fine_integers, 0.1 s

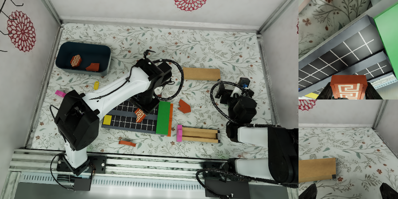R 365 -335 93, 94 -15 -30, -13 -99 7, 92. L 227 61 106, -22 6 -97, -61 -79 9, 45. Camera 25 37 800, 34 0 -94, 5 -100 2
36494,-33476,9335,24248,-970,17743,9240,22653,6069,10553,29351,-10207,-3660,4546

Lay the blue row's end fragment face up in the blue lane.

36500,-33479,9355,24240,-974,17752,9240,23000,5472,10832,27954,-14184,-3816,2954
